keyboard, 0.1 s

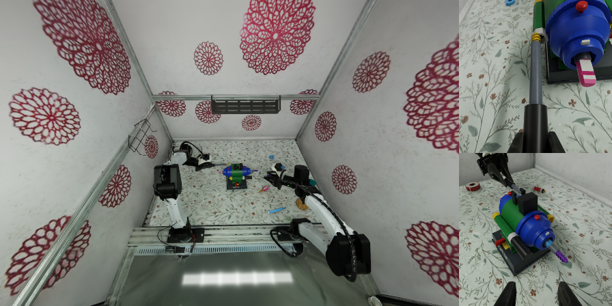R 225 688 409, -78 36 52, 55 0 83, 35. L -138 759 535, 82 55 17, 6 22 -97, 20. Camera 878, 0 76 65, 100 0 0

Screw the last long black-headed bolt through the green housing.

L> d1 x20
